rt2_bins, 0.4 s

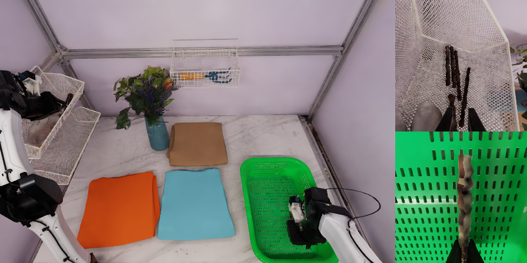R 150 -334 21, 3 0 -100, 0 -100 0, 5. L 493 495 330, 78 -10 -62, 16 -92 35, 17. Camera -51 -23 807, 66 4 -75, 2 -100 -3

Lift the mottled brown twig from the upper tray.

0 128 128 128 128 128 128 255 128 128 128 128 129 128 212
